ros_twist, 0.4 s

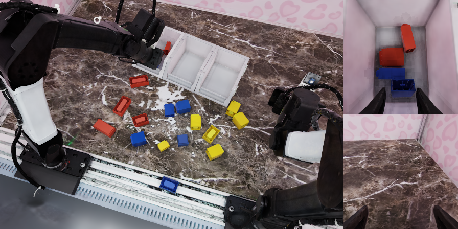R 367 -350 84, 87 -30 -40, -28 -95 11, 91. L 409 131 48, 51 -11 -85, -21 -98 0, 41. Camera -93 -75 714, 42 11 -90, 27 -96 1

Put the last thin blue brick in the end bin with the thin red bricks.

right_twist: {linear: {x: 0.000, y: 0.000, z: 0.000}, angular: {x: 0.00, y: 0.00, z: 0.00}}
right_gripper: {position: 0.091}
left_twist: {linear: {x: 0.000, y: 0.000, z: 0.004}, angular: {x: 0.00, y: 0.00, z: 0.00}}
left_gripper: {position: 0.046}
